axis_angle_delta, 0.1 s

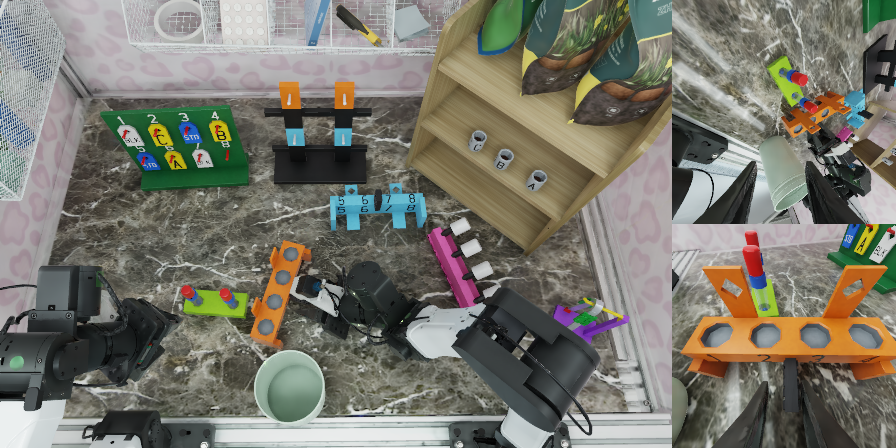R 240 51 34, 22 83 -52, 97 -26 -1, 33. L 153 250 185, 27 -32 -91, 75 -52 41, 46. Camera 21 -1 896, 40 -1 -91, 0 -100 1

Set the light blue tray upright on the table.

right position: -1.2 -3.7 2.1; rotation: -0.37 0.93 0.04 1.3; gripper: 3.4
left position: 0.0 0.0 0.0; rotation: -0.14 -0.34 -0.93 0.1
